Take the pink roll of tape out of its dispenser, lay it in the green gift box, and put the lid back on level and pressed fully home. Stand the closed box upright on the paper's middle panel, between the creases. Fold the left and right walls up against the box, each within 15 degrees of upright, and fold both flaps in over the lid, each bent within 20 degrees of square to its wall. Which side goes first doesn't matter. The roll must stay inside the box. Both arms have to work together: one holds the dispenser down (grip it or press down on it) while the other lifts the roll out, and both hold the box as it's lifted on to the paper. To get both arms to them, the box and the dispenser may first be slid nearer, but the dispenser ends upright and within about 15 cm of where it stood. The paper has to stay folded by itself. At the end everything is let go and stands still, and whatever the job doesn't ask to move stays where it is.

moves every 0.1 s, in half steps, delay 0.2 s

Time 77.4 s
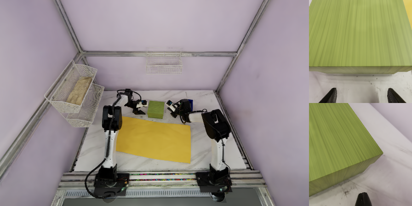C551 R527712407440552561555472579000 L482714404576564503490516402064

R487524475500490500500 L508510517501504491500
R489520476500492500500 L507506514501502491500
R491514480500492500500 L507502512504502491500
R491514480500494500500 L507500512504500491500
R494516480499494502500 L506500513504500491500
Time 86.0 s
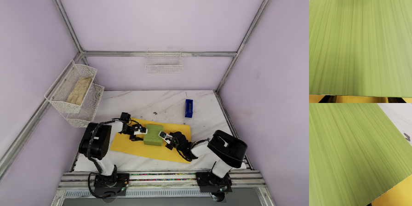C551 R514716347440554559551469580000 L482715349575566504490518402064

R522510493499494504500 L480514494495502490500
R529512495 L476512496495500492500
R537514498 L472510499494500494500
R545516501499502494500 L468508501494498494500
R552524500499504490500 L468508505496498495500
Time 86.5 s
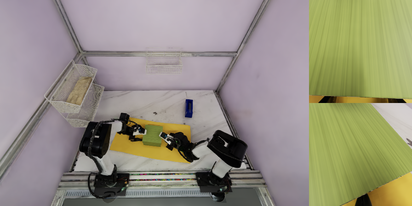C551 R513714345434550556548472583000 L481715348578563502487519403064

R559534500497506486500 L463508509497496498500
R560546499494508484500 L465512510496496499500
R559552500493510481500 L467518510496494499500
R557558501491510480500 L470522509494494501500
R557560501491512480500 L471522508496492502500
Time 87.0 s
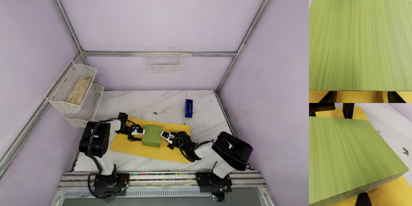C551 R513709345429544555547472584000 L480713348580560500485520403064

R557560501490512479500 L472522510495492504500
R557562501491512477500 L471522512495492504500
R548556500491512480500 L476520508498492503500
R534544498494508484500 L484512506
R522534500493506488500 L493506503
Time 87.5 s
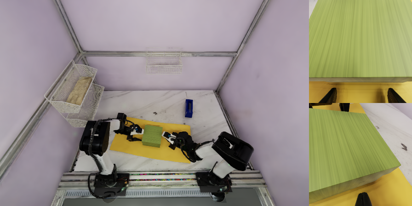C551 R517711345431546555547471583000 L477715348580560500487518402064

R514524500495504492500 L496506499
R507514500496502495500 L497506498
R503506499 L497506498
L497506498
L497504498
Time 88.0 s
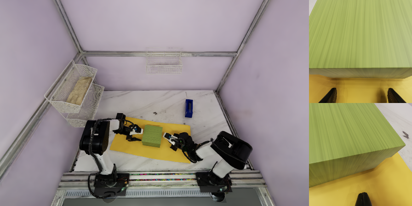C551 R520716344435552556548471583000 L476715349580560501488518402064

R497496501
R497496501
R497496501
R496496502
R496496502
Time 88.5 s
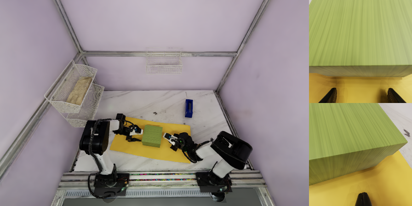C551 R520716344436553556548471583000 L476716348579561501488517402064

R496496502
R496496502
R518476498490510501540 L481480504493488503528
R539458492477520499540 L460460507487474506528
R546450487465530499540 L448454507481462507515
R548466481457534496540 L451458499477458506500
R550506471447536490540 L457476489472456506500
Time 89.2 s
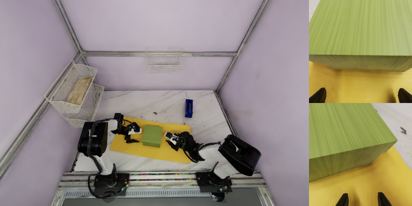C551 R523711344438554556552474582042 L472713350578562507495516401092

R555530459440538485527 L458490480467454507500
R554526457442538486511 L458494480467454507500
R551512459447540490500 L458494484470452506500
R547504461448540492500 L458494484471452508500
R545502460449540493500 L458494484471452508500
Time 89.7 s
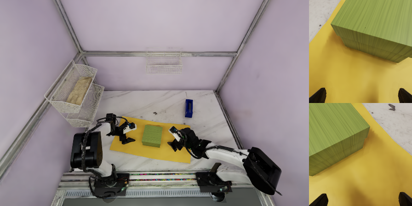C551 R530707341451570552568493573091 L463708349571567519522504403092

R544500457449540493500 L457494486471452508500
R546498456451538492500 L455494488471452508500
R544496455452538493500 L455496485471452508500
R546494456451540494500 L456496483472452506500
R544494455451540494500 L454496482472452506500
